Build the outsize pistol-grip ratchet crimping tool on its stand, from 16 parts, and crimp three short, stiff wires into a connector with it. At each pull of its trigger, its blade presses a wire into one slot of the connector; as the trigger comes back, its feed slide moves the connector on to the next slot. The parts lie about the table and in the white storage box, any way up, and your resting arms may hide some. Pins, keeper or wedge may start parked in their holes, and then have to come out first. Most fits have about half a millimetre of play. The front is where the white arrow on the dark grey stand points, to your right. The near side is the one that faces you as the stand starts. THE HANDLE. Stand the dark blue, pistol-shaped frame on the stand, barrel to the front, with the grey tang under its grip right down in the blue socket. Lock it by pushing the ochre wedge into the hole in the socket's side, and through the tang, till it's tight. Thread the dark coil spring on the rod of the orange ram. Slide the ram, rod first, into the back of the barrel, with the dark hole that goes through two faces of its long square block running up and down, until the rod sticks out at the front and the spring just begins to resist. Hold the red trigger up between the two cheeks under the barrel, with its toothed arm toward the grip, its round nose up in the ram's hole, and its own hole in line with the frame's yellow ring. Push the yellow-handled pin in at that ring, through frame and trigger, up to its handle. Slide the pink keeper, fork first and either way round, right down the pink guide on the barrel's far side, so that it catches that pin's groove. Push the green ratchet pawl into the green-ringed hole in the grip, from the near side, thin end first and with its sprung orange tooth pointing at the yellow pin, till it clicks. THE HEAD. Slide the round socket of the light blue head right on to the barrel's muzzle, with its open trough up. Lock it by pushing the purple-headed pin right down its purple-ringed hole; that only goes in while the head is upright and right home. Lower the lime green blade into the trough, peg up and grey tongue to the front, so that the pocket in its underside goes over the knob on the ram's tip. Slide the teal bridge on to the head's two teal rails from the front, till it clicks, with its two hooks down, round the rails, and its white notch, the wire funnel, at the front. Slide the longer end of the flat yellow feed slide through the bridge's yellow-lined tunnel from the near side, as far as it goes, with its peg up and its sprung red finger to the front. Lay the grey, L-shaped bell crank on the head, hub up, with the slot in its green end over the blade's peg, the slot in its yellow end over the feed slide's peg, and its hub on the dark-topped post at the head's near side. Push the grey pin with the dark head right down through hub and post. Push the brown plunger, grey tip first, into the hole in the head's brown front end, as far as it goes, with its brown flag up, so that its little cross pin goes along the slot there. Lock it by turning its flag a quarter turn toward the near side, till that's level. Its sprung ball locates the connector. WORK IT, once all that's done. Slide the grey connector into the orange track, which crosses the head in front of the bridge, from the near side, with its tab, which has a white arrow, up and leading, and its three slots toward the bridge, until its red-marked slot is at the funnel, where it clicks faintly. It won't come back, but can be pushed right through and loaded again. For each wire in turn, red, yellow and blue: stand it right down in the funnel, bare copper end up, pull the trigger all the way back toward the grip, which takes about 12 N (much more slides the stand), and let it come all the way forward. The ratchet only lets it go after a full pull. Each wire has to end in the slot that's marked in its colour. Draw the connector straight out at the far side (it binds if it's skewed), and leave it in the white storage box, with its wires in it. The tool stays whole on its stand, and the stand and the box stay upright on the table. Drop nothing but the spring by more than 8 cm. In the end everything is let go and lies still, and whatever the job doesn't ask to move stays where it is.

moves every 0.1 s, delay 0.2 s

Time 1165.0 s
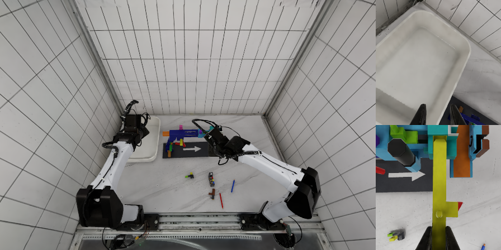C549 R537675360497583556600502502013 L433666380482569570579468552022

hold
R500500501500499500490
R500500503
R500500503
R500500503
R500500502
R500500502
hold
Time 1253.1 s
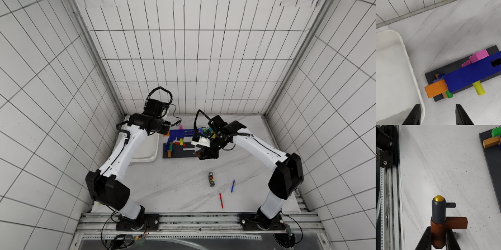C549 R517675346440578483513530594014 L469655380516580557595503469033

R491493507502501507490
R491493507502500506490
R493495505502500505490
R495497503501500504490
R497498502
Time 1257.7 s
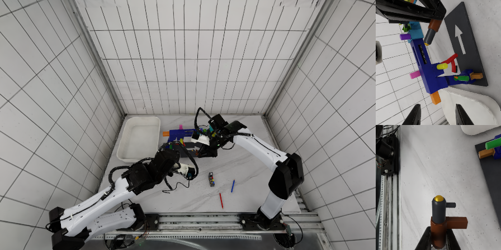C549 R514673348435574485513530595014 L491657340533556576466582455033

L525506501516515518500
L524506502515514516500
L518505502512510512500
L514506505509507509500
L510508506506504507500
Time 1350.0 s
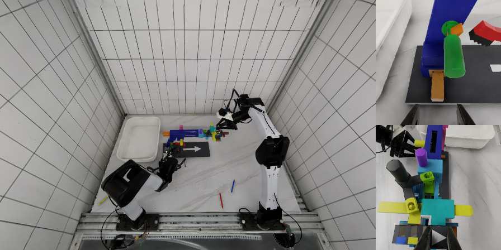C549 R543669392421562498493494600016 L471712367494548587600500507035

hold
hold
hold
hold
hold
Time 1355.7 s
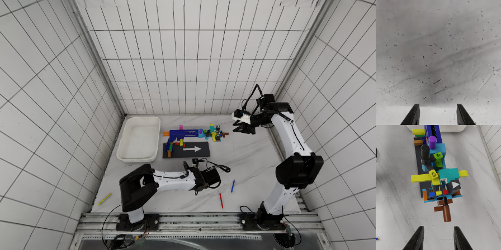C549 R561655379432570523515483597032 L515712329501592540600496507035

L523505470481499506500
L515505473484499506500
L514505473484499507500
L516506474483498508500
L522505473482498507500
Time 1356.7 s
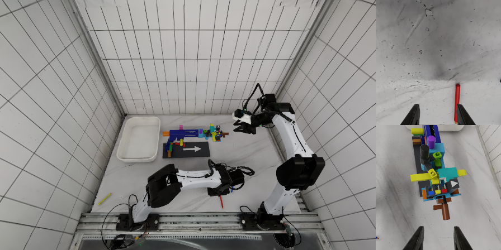C549 R561654379432570523516483597032 L539711316504599510600496508035

L503506490493499506500
L500507491494499506500
L498507492495499506500
L498508493495499507500
L498507493495500507500
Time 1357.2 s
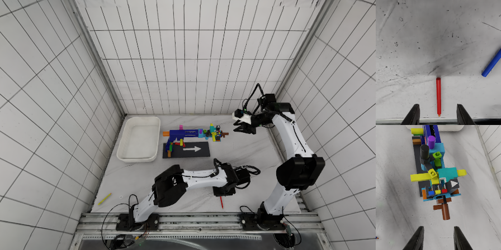C549 R561654379432570523516483597032 L545711315506600505600494508035

L499507493495500506500
L495508493496500506500
L492508493496500507500
L491508494497499507500
L491508495497499507500
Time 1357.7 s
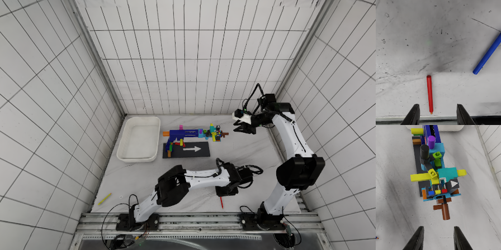C549 R561654379432570523516483597032 L548711314506600503599494508035

L490508495497499507500
L491508495497500507500
L492507496498500506500
L493504497499500504500
L496501498
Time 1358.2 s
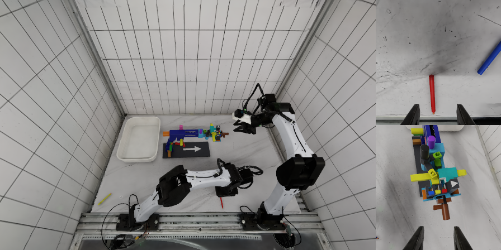C549 R561654379432570523516483597032 L546712313501600501600499508035

hold
hold
hold
hold
L502508501
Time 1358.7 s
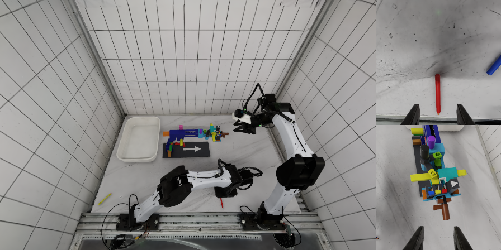C549 R561654379432570523516483597032 L546713313500600501600500508035

L503514502501499499500
L504519502
L503522502501500499500
L501522501
L500519501
L500516501
L501515501501500500500
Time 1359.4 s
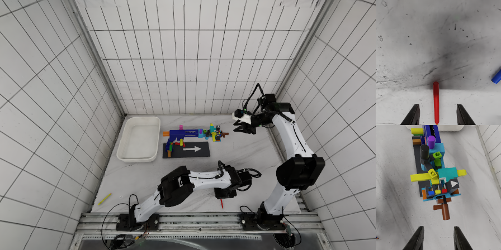C549 R561654379432570523516483597032 L545718313500600501600499509035

L500515501
L499515501
L498513501
L498510501
L499508502
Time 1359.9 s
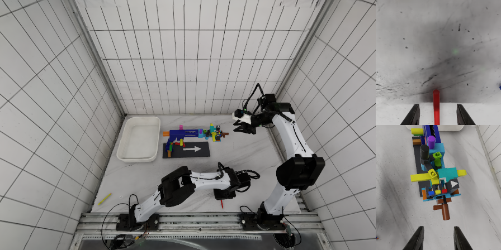C549 R561654379432570523516483597032 L545721312501600501600499509035

L499508502
L499508501
L499508501
L498507501
L499504501
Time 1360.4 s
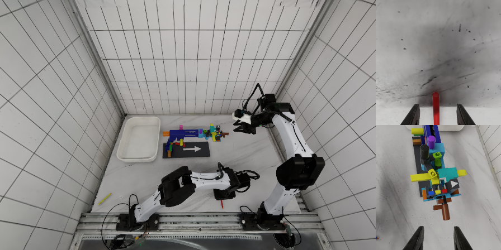C549 R561654379432570523516483597032 L546722312501600501600499509035

L500501502
hold
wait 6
L500500501500500501465
L500500501500500501465
L500501500500500501487
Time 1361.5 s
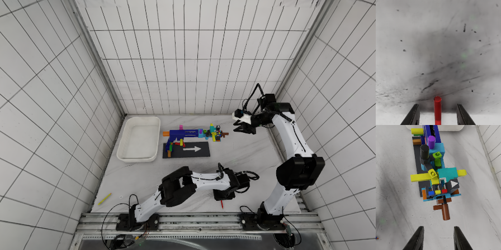C549 R561654379432570523516483597032 L545723313500600502600500509010

L500500499499500500495
L500500500499500500495
L500500500499500500495
L500485499
L500470498
L500471498
L499476498
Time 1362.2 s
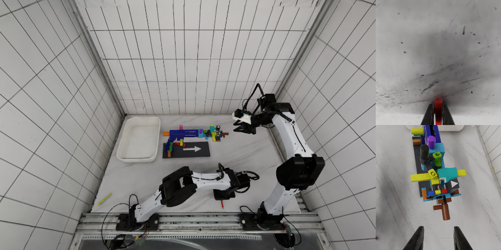C549 R561654379432570523516483597032 L546720313500600502600500509006

L495484498
L496486498
L499486499
L502487499
L504487499500500496495
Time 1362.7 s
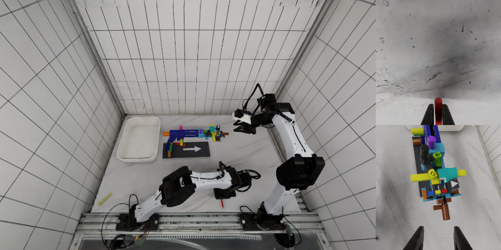C549 R561654379432570523516483597032 L544719313496600501600503509006

L504489500500500496495
L503494499
L502499499
L501503499
L501503500
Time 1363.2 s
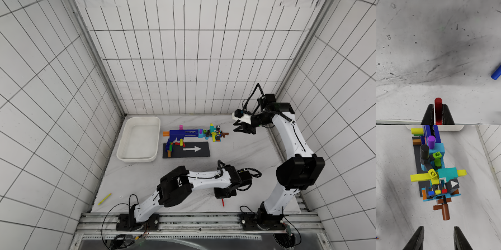C549 R561654379432570523516483597032 L545715313500600501600500509006

L501503500
L501503500
L501503500
L501503500
L500503500
L500503500
L499503500
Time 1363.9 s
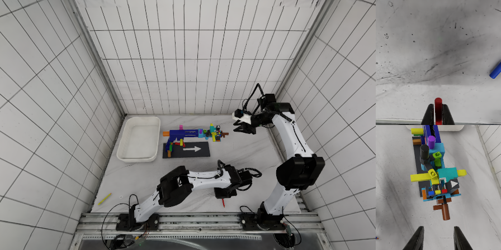C549 R561654379432570523516483597032 L546715312501600501600499509006

L499503500
L499503500
L493497504497495495495
L488491509493490490495
L478482515490485485495
L479468523490481480495
L479464523490480477495
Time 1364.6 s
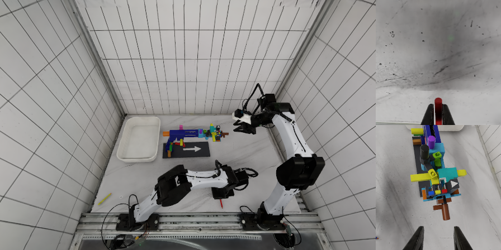C549 R561654379432570523516483597032 L539715315506600494598495518006

L479466520490481477495
L488478511492487483495
R485497499498508503500 L487480512491487484495
R471494497496515505500 L485479513490486483495
R473491497498515505500 L485482510492488487495
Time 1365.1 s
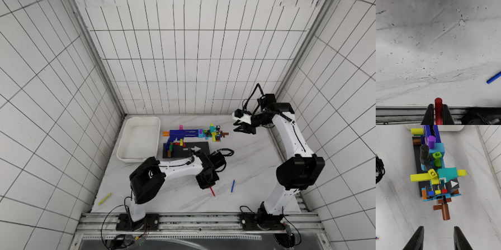C549 R561655379432570523517484597032 L530706321527596489590479538006

R469481495501516504500 L485478513493488486495
R470479495501519504500 L488478511493489485495
R470484494499519504500 L484482508492490486495
R466485492498520505500 L481480512492488486495
R466485494498522505500 L482477512492487485495
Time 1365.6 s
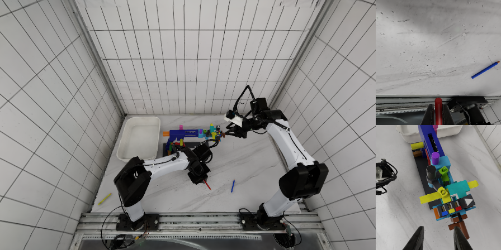C549 R547656373432568527532495595032 L520700326542589485578472555006

R471486496499521505500 L485479510493489486495
R470484496500522505500 L484479510492489486495
R470483496500524505500 L484479510492489485495
R469483495500523506500 L483481510492489486495
R468482494500524507500 L483479510493489485495
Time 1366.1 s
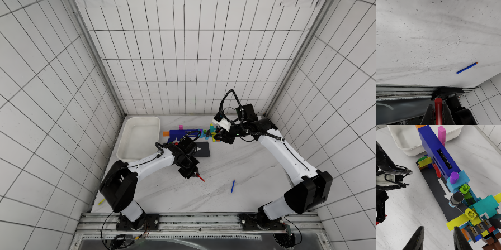C549 R531656365436569533550505587032 L511694332558580487562467572006

R470482496500526507500 L485478510493490485495
R468482495500526507500 L484478510493490485495
R467480495500526508495 L484479510493490485495
R467479497500526509495 L484480509493490485495
R465477499501526510500 L484480509493490485495
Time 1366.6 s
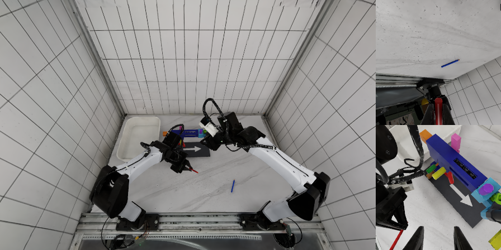C549 R516656358440570539564513576030 L503688338570571491546466582006

R474477506503522509500 L490482506495493488495
R473477504503520509500 L490482505495493488495
R471477501502519509500 L488482506494492488495
R464476496502518509500 L484481508494490487495
R470480495502515508500 L487483506495492488495
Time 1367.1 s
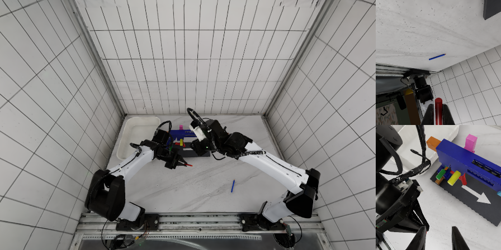C549 R504654353446570546577519561027 L497684342578562496531468590006

R471486499501514507500 L487481506495492487495
R469489503501514506500 L485479509494491486495
R465489504502512506500 L482479511494490486495
R475489503503509505500 L480477511493489485495
R491488505504508505500 L481477510493489484495
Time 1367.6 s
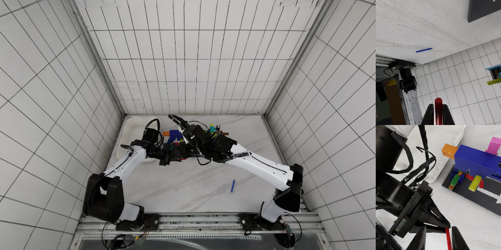C549 R487655348447570548581525553027 L489679347586552505511472595006

R500483508505508505500 L483477509493490485495
R501481508506507505500 L490482504495494488495
R500481508506506504500 L492484503497495490495
R500481507506505504500 L492486503498496491495
R499481506506504504500 L491486504499495492495
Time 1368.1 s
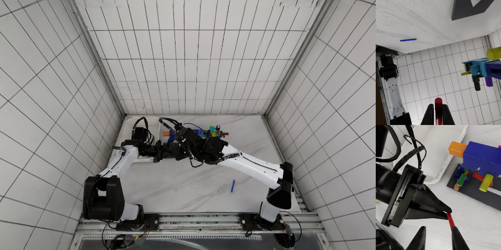C549 R486656348449570549583526550027 L483674351589543512497479598006

R498485503504502504500 L492488504499496492495
R498489502503501503500 L493489503499496493495
R499491501502500503500 L493489503499497493495
R500493500 L493490502499497493495
R500495499 L494489502500497494495
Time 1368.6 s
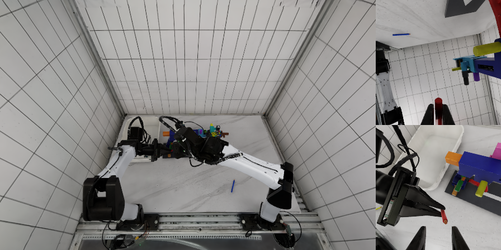C549 R486653350449567554584525548027 L479672353590539517489481598006

R501496498 L496490501500498494495
R501498498 L498492500500499495495
L499492499501500495495
R500503499 L500493498501500496495
R500504499 L500493498501500496495
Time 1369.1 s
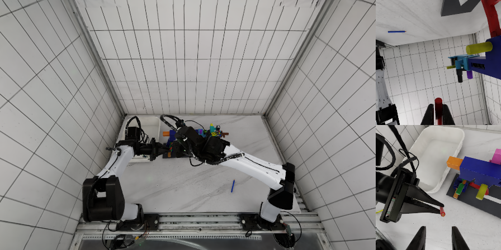C549 R486651350448565555584527548027 L477671355591537519486483598006

R500503499 L500493498501500496495
R500504499 L500494498501500497495
R500503499 L500496499
R500503499
R500504499
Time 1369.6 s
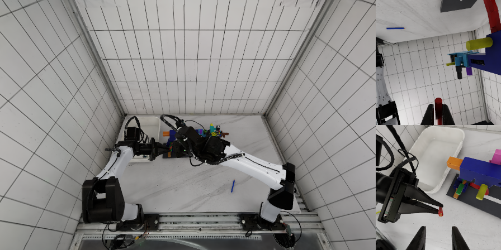C549 R486650350448565555584527548027 L478670354592534520485482597006

R500503499
R500503499
hold
hold
hold
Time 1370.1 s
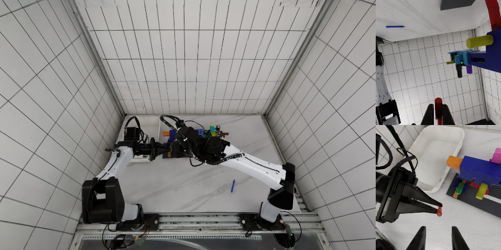C549 R486651350448566554583527548027 L477669354592534520485482597006

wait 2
R506496495499500499500 L499500500
R510492492
R513489490 L498500500
R507493494499502499500
R501499499499504498500
R496505503499505498500
R494506507499505498500
R493510510499506497500
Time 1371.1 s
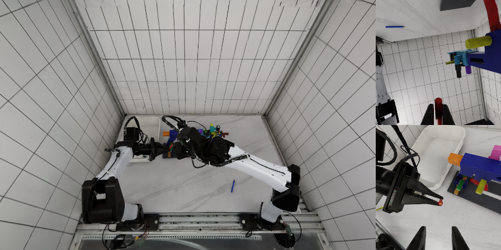C549 R487648346447566554583528548027 L477670354592534520485483597006

R493512511499506497500
R493511510499506497500
R496509508499505497500
R497506506500504497500
R499506506500503497500
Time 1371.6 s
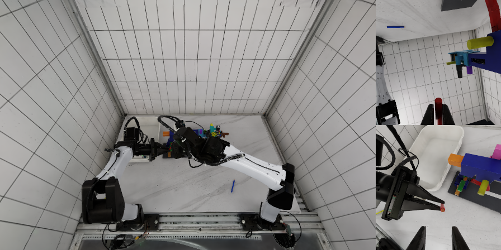C549 R485650348449567555585528545027 L477670354592534520485483597006

R499506505500503497500
R499506506500503497500
R499506506500503498500
R499506505500502498500
R501505503
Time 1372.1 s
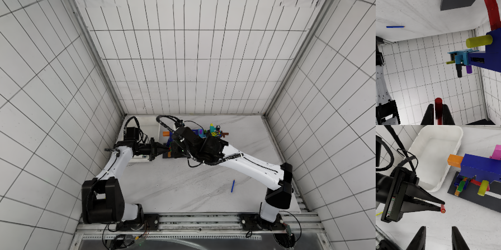C549 R485650349451567555586527544027 L477669354592534520485482597006

R501502502
hold
hold
hold
R504493496 L500501500
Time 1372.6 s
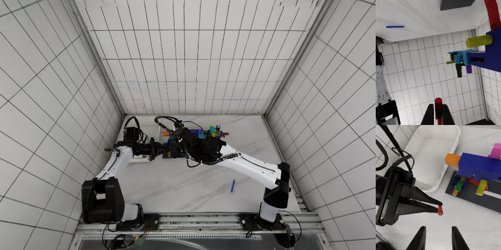C549 R485651349452568556587526543027 L477669354592534520485483597006

R508489492
R509486490
R506486493503493501500
R502485496506486502500
R501488499506487502500
R499492501505489502500
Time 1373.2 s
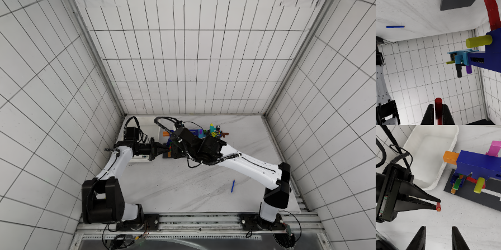C549 R486651348451568554585523547027 L477669354592534520485483597006

R498496503503492502500
R498499502502493502500
R498501502501494501500
R498502502501495501500
R498501501501496501500
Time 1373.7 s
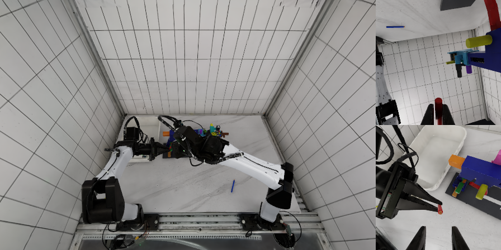C549 R485651349448567553582522552027 L477669354592534520485483597006

R499501500501496501500
R499502499500497501500
R500502499500497501500
R500501499500497501500
R500501499500497501500
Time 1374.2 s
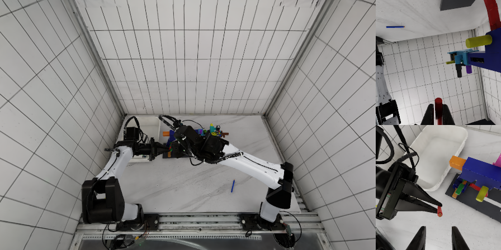C549 R485651350448567553582522553027 L477669354592534520485482597006

R500498499
R500495498
R500494498
R501494499
R502495499
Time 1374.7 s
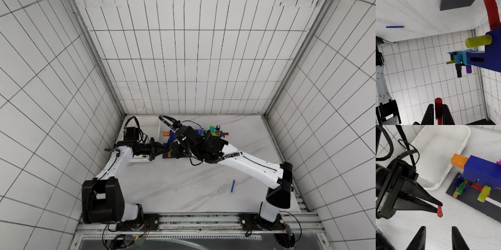C549 R485653350446567551580522555027 L477669354592534520485482597006

R501496499
R501499500
hold
hold
hold
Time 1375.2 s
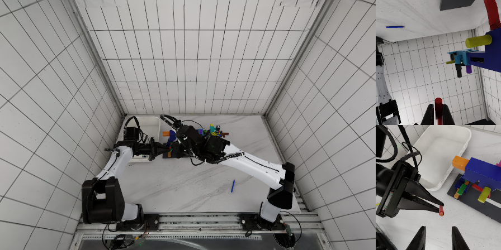C549 R485651349445566552580523556027 L477669354592534520485482597006

R496506505500500502500
R493509509
R491510511500499504500
R490507509501499504500
R489510507
R489510505
R489511506499499500500
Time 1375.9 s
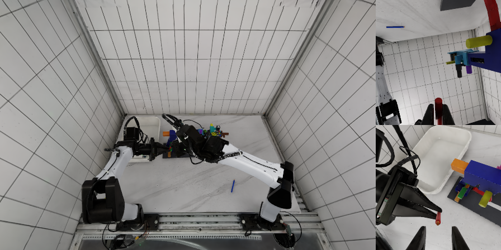C549 R484653352443563552579525556027 L477669354592534520485483597006

R490516507
R490519507498499497500
R490518507498499497500
R491515505
R492510504
